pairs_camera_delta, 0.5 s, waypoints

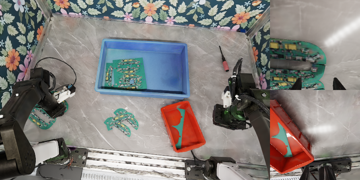R 314 122 681, -2 39 92, 96 25 -8, 18. L -342 91 808, -3 40 92, 74 63 -25, 44. Camera 824, 2 -38 -92

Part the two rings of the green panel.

R: position x=+0 y=+0 z=+0 grip=+1 | L: position x=+3 y=+12 z=+26 rotation rx=+0.3 ry=+3.4 rz=+6.5 grip=+1
